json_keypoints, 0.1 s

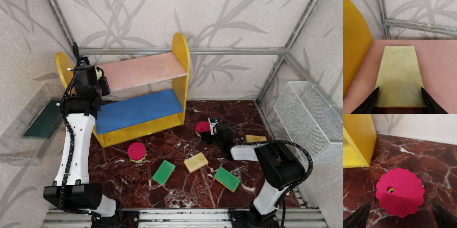R 433 -158 68, 83 22 -52, 26 -97 1, 93. L 431 375 424, 86 32 -40, 34 -94 -1, 58. Camera -116 60 879, 64 0 -77, 0 -100 0
{"right": {"points": [333.9, -184.7, 129.8, 418.6, -103.6, 67.6, 448.0, -212.8, 68.3]}, "left": {"points": [327.7, 336.9, 471.6, 444.3, 338.6, 423.3, 417.4, 412.0, 424.2]}}

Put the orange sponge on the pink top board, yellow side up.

{"right": {"points": [341.6, -181.0, 114.8, 427.0, -98.7, 54.9, 456.7, -208.6, 54.4]}, "left": {"points": [327.7, 336.9, 471.6, 449.0, 325.6, 423.2, 412.7, 425.0, 424.4]}}
